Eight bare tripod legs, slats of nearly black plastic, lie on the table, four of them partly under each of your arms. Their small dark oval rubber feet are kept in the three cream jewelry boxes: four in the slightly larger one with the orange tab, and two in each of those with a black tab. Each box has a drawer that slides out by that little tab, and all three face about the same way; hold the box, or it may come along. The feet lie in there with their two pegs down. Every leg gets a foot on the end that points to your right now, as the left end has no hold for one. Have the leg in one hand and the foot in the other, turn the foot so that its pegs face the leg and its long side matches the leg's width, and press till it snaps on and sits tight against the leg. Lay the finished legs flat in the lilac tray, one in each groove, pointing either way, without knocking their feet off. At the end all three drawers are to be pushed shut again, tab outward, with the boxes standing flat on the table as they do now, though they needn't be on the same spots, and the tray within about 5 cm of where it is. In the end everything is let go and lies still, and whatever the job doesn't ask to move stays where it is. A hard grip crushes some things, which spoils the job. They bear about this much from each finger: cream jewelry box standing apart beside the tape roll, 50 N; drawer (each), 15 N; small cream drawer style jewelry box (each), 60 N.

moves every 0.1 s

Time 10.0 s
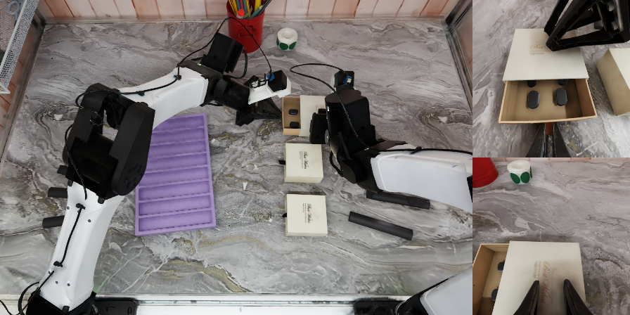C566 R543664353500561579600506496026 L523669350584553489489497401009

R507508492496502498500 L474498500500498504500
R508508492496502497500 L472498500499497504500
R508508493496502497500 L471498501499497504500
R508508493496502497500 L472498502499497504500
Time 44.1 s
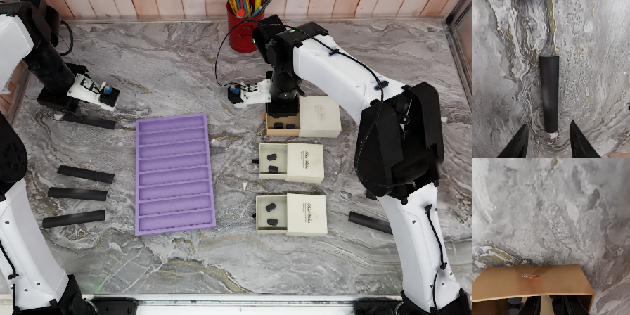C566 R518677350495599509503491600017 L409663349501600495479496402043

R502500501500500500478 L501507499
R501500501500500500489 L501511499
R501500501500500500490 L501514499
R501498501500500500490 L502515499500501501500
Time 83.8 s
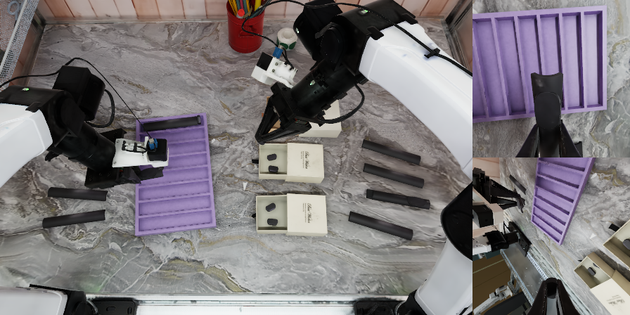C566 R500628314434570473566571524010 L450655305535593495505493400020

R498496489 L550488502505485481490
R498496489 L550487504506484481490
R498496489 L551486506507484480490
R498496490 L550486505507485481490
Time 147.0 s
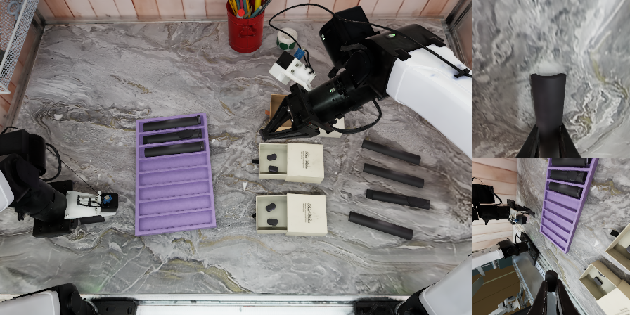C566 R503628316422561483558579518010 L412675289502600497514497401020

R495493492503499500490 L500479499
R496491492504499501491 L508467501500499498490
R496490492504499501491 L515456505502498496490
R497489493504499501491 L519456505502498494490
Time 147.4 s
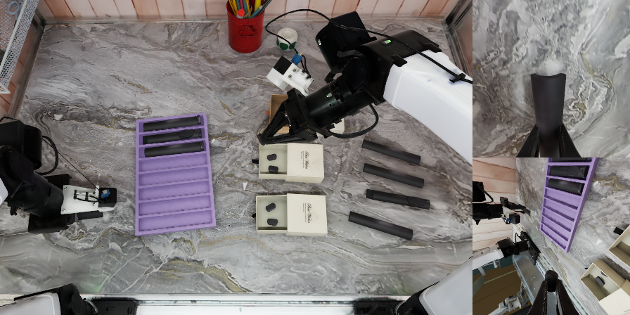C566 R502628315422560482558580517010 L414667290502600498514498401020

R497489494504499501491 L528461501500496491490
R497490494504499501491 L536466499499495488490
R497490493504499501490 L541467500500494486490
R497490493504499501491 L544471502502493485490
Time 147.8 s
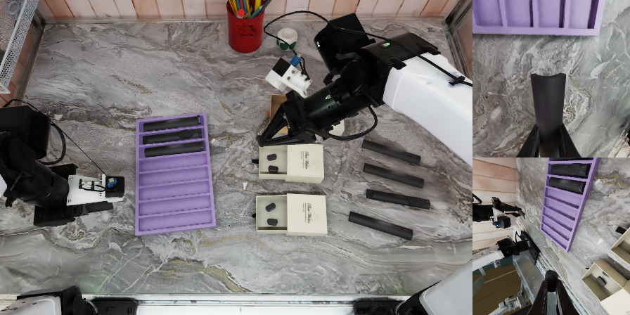C566 R502629314422560482558580517010 L424659291511599499515497401020

R497490493504499501491 L547474504503492483490
R497490493504499501491 L548478506503492483490
R497490493504499500491 L549481508504491482490
R497490493504499500491 L550482511505490482490
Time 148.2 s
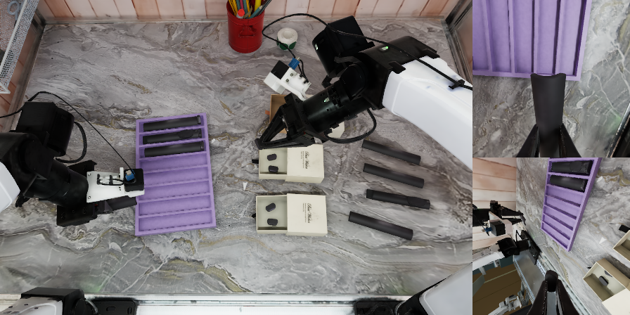C566 R501629313422560482558580517010 L438655291524597500519495402020

R497490494505500501491 L550484514506490482490
R498491494505500500491 L551486515507490481490
R498491494505500500491 L551488515507490481490
R497490495505499500491 L551488514507491481490
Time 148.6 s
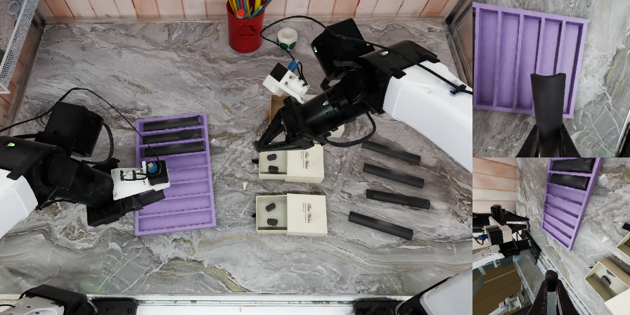C566 R501628311422560482558580517010 L453654293536593504525495403020

R497491495504499500491 L552486516508491481490
R498492494504500500491 L552485518509491480490
R498492494504500500491 L552485518509491480490
R498492494504500500491 L552483520509491480490
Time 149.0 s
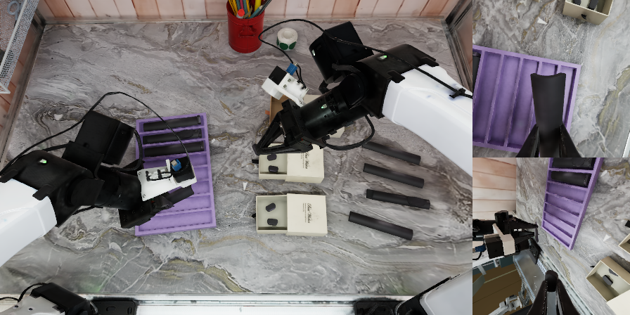C566 R500629310422560482558580517010 L467654294548587510530495405020

R497491495505499501491 L553481521510491480490
R497492495505499501491 L552479522510491480490
R498492495505499500491 L550479521510491481490
R498491495505500500491 L544480522509492483490
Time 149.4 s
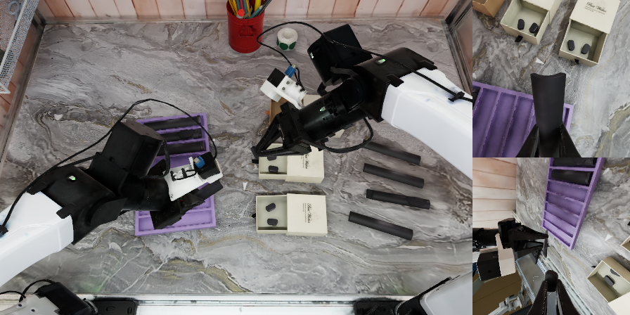C566 R500629309422560482558580517010 L480652295558580516534495406020

R498490496505500500491 L537481522509492485490
R499490496505500501491 L525482520508493488490
R498490497505499501491 L522483518508494490490
R499492497504499500491 L520483517508495491490
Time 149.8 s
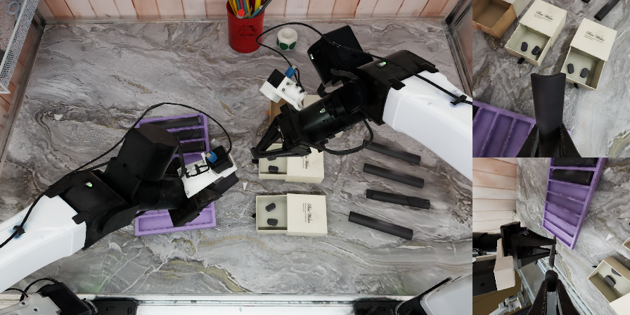C566 R499629308422560482558580517010 L489650298565573522538494408020

R498491497504499500491 L518485515508496492490
R497494496504499500491 L513487513507497494490
R495496495504499500491 L508487512506498495490
R495499495504500501491 L506487511506498496490
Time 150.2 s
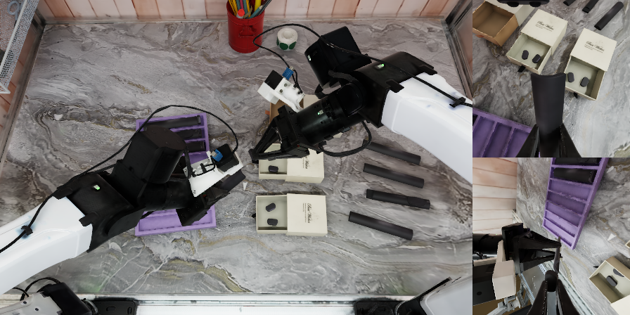C566 R498629307422560482558580518010 L492649299567570524540494408020

R496500497503500500491 L505488511505499496490
R496501498503500500491 L505488510505499497490
R495500499504500501491 L505488510505499497490
R496500499504500501491 L505489509505499497490
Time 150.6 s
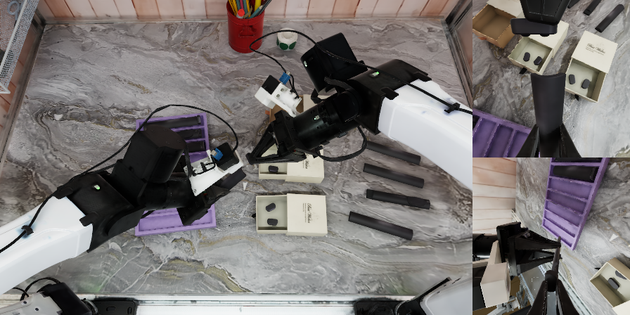C566 R497631306422560482558580518010 L492649299567569526540495409020

R498498499503500500491 L504490508504499497490
R498494501504500500491 L503492506503500498490
R498493501504500501491 L502494504
R498493501504500501491 L501495502
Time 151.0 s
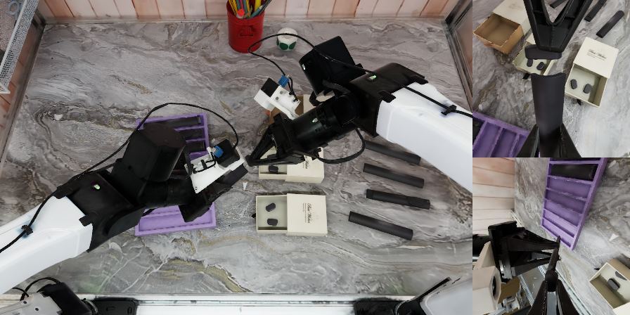C566 R497632306422561482558580518010 L493647301568568528540496409020

R499493500504500501491 L501496501
R499495500 L501498500
R500497500
hold
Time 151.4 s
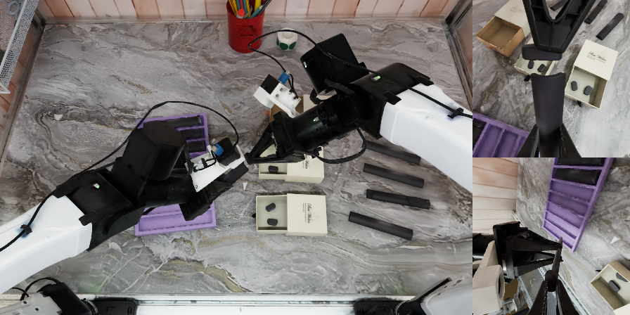C566 R497630306422560484557579521010 L494646301569567528540497409020

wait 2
R500501498
R499501496
R499501496
R498500497
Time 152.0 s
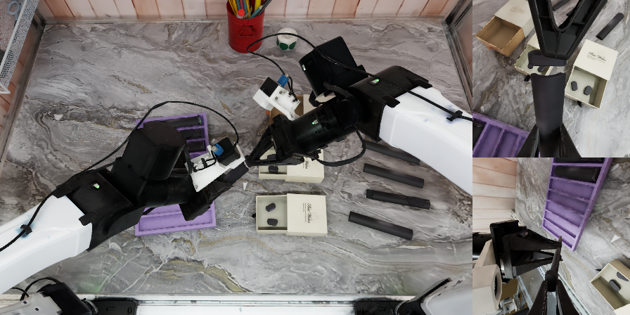C566 R497631305422561484557579521010 L494646301569567528540497409020

R498501499
R498502499
R498503498
R498503498
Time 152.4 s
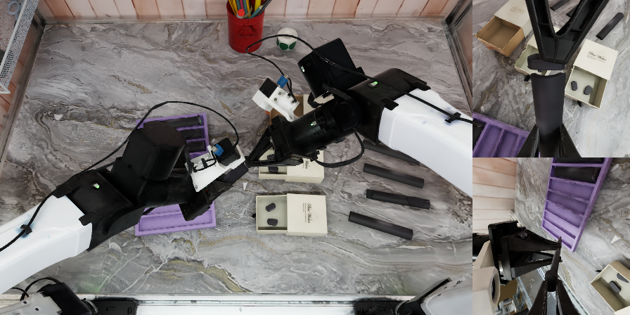C566 R496631305422561484558579521010 L493647301569567528540497408020

R498502498
R498501498
hold
hold
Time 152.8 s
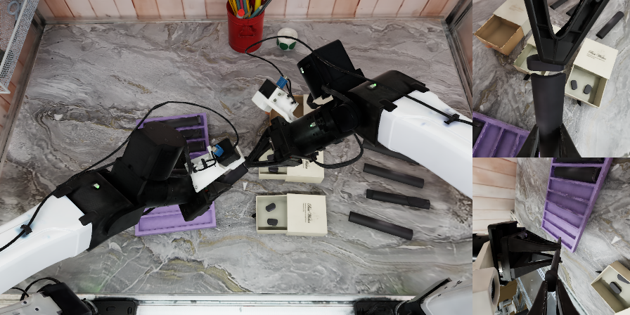C566 R496632305422561485558579521010 L493647301568568528540497408020

hold
R499502498
R498504498
R497506497
R495508497 L501498501
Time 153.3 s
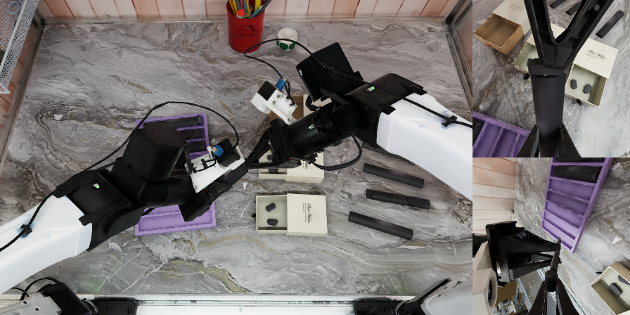C566 R495633305422561485557579521010 L493647301568568527540496408020

R495508497 L501498501
R495508498 L501498502
R495506498 L502497503
R496505499 L503496503
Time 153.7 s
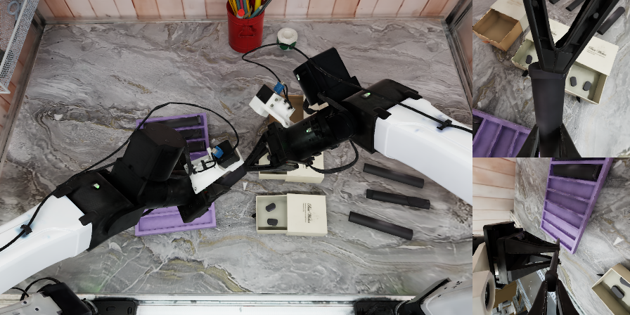C566 R495634304422560485557579521010 L493648300567569527540496409020

R498501500 L504495503502500498490
R500499500 L504495503502500498490
R502497501 L503495503502500498490
R503494502 L503495503502500498490
R503495502 L503495503502500498490
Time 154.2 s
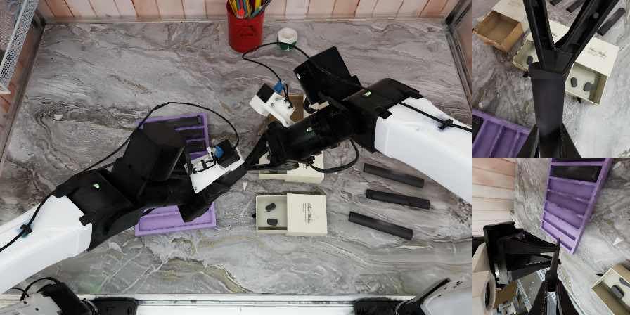C566 R495633305422560485557579521010 L493647301568569527540497409020

R502496501 L502496502
R501498500 L501498501
hold
hold
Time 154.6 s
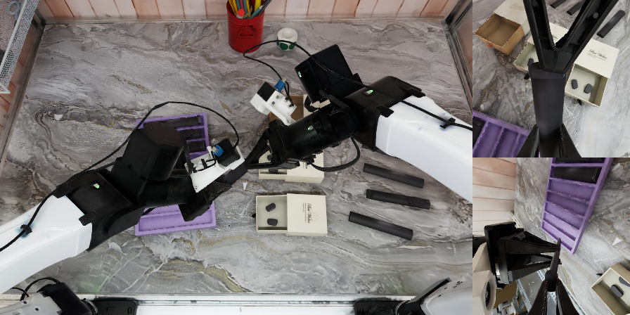C566 R495633305422561485557579521010 L493647301568568528540497409020

hold
hold
hold
hold
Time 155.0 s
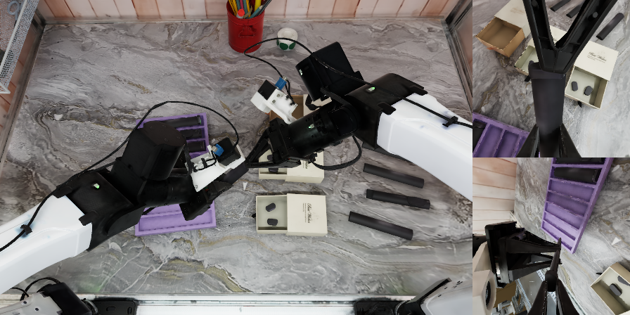C566 R495632305422561485557579522010 L494646301569567528540497408020

L499501499
L498501499
L498501500
L498502500
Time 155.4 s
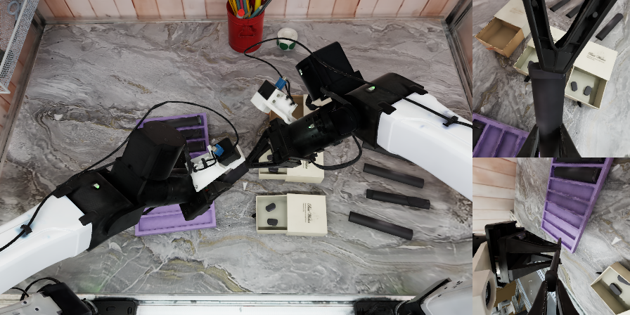C566 R496632305422561485558579522010 L494646301569567528540497408020

L499501499
hold
hold
hold
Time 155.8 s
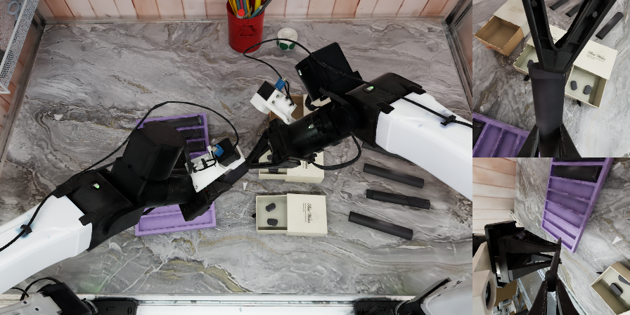C566 R495632305422561484557579521010 L493647301569567528540497408020

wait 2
R500500501500500500523
R500500501500500500523
R500500501500500500518
R501497501 L497504498
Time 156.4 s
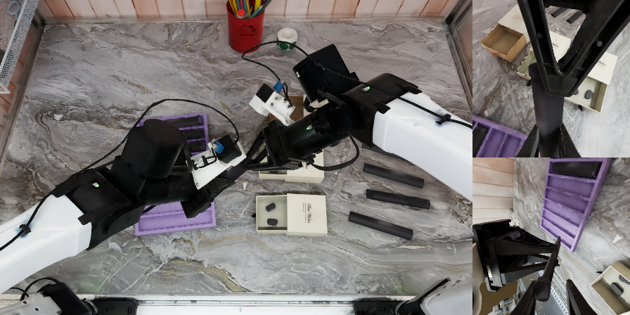C566 R495634304423561483558579520031 L495645302570565529540498408020

R501496502 L495508496497499502490
R501496502 L496508496497499502490
R501496502 L496508495497500502490
R501495502 L496508495497500503490
R505491504 L495509495497500502490
R509486505 L495509496
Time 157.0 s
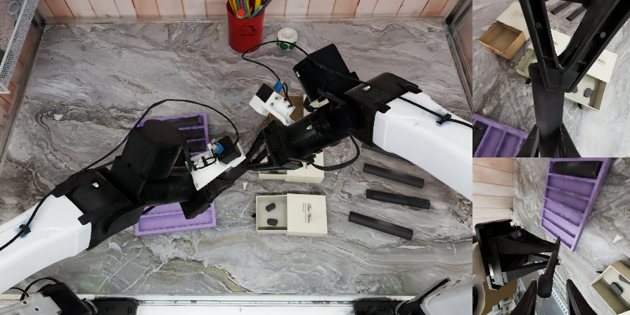C566 R495633304423561483558579521031 L494645302569566528540497408020

R515477508 L494509496
R522472511 L494510495
R527480509500506497500 L492510498498501503490
R530493506499511494500 L491509502498502504490
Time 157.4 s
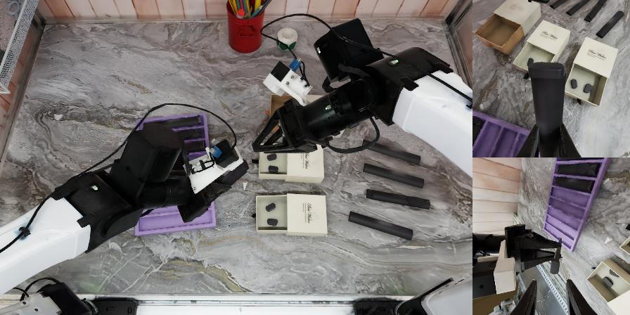C566 R501625310421561487558579521031 L492647301568568528541497409020

R531507501497517491500 L489509505497503506490
R532514503498523488500 L490509505496505508490
R533519508498527487500 L491509506496506509490
R533519514500529487500 L491509505495507509490
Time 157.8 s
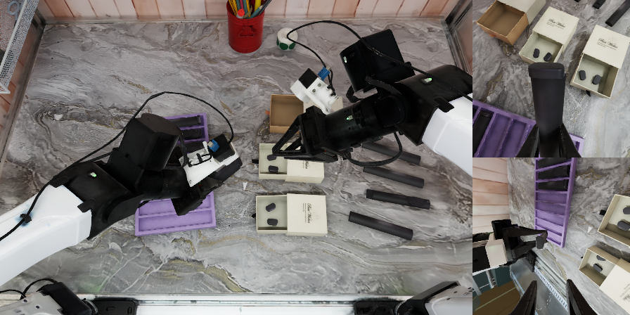C566 R510628309426567499567574508031 L489649304563573526540498408020

R534519518500530487500 L489510504495507509490
R535519519499531486500 L489511504494507509490
R535519519498531487500 L489511503494508509490
R535519518497531487500 L490510502494508509490
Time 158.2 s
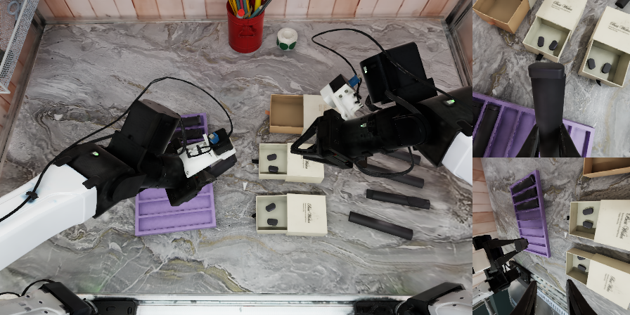C566 R519633313435575515574566488031 L485651306557579521537498407020

R535519517496531487500 L490510501494508509490
R536518517495532487500 L490510501494507509490
R537518516495532488500 L488511502494507509490
R539519515495532488500 L487512503494506510490
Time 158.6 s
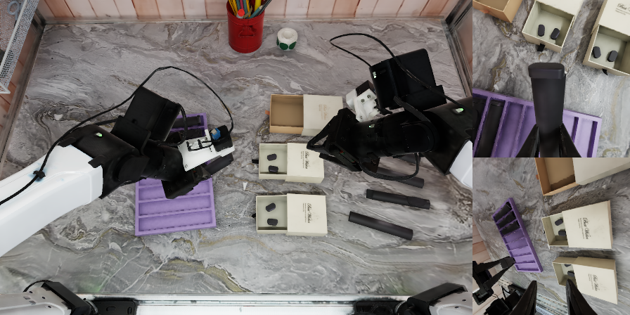C566 R527637317447581524574558468031 L483653308552584516533498406020

R540519514495532487500 L486512504494506511490
R540519514496532487500 L486512504494506511490
R541519513495532488500 L485512504494506511490
R542520512494533488500 L484513503494506511490
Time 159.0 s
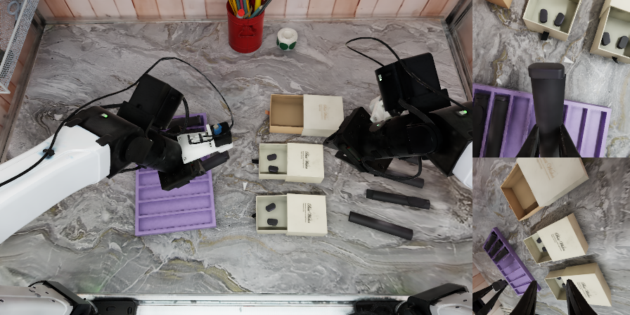C566 R539642321464588532567548443031 L480655311544589511528497404020

R542519512493533489500 L483513503494506512490
R541521510491532490500 L483513503495505512490
R542523508488532491500 L483513503495505512490
R542522508488532491500 L483513503495505512490
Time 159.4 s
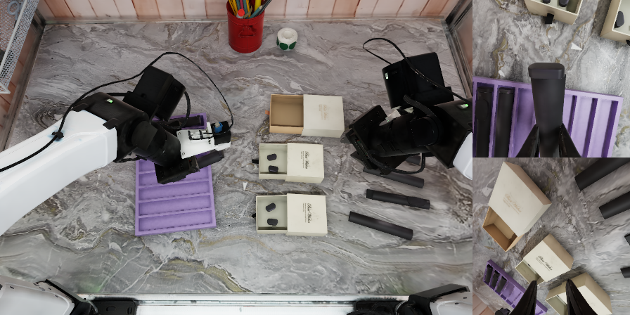C566 R550648324478592531551538423031 L476657313536593507525498403020

R541518508489532492500 L483513504494505512490
R540515509490531492500 L483513504494505512490
R539514508490531492500 L482513503494505512490
R539515507489531491500 L482513502494505512490
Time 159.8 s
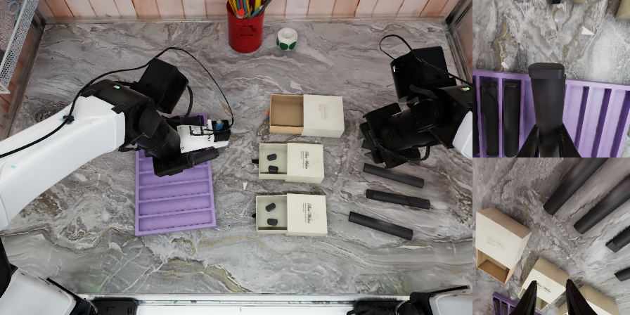C566 R561653327488596525529528408031 L473659316527596504521499402020

R539516505488531492500 L482512502494505512490
R540516504488531492500 L482512502494505512490
R541517503488531493500 L482513502494505513490
R541517502488530495500 L481513502494505513490
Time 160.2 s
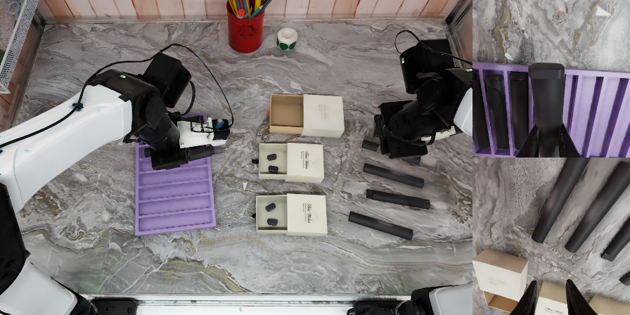C566 R570657329495598518507518402031 L470660319520598503518500402020

R532513499490523495500 L484512499494504510490
R529512498490521495500 L484511499494504509490
R526511497491519496500 L485510499494504509490
R526512498490519496500 L486510500494504509490
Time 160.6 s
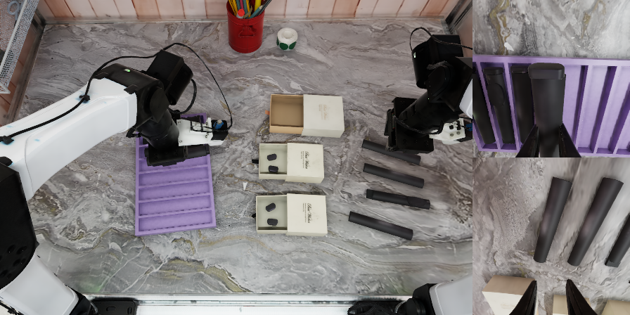C566 R579661331497599511485510402031 L467662321511599502515500401020

R523510496492515496500 L489510498494503507490
R519509495492513496500 L489509496494502506490
R517508494493512496500 L489509496494502506490
R517508495492512496500 L489509497494502506490
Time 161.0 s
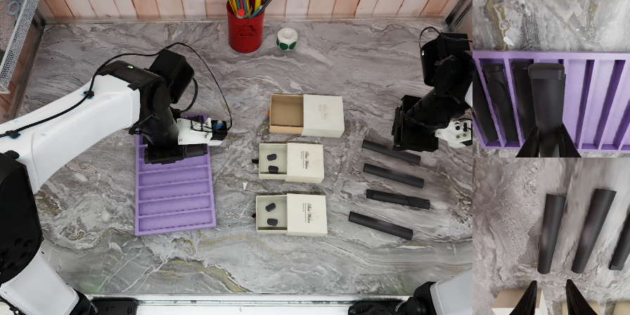C566 R583662332497600507475506403031 L465663321508600501513500401020

R518509494492512496500 L490509497494502506490
R517509494492512496500 L490509496494502506490
R517509493492512496500 L490509496494502506490
R515509493492510496500 L490509496495502505490
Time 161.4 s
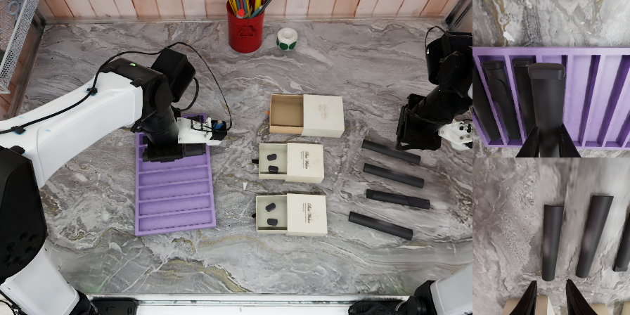C566 R586663332497600504467503406031 L464663322504600500512500401020

R512507492493507496500 L491508495495501504490
R510506491494505496500 L492508494495501504490
R509505491495504496500 L493508494494501503490
R509505492495504496500 L494508494494501503490
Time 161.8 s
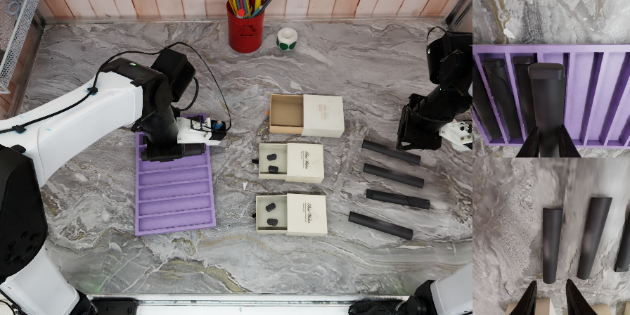C566 R587664332497600503465502406031 L463663323503600500512500401020

R509505492495504496500 L494508494494501503490
R509505492495504496500 L495507494495500502490
R507504494497502497500 L496503496497500501490
R504502497498501498500 L498500498
